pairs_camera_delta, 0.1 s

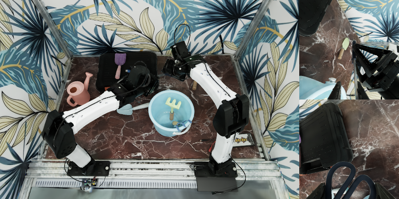R 108 -139 917, -23 -1 97, 90 37 21, 70. L 31 -93 846, 54 -33 78, 43 -68 -59, 22. Camera 940, -2 -50 -87

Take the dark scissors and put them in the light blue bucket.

R: position x=+0 y=+0 z=+0 rotation rx=+0.0 ry=-0.1 rz=+0.0 grip=-16 | L: position x=-2 y=-11 z=-5 rotation rx=+0.8 ry=+0.6 rz=-1.6 grip=-3
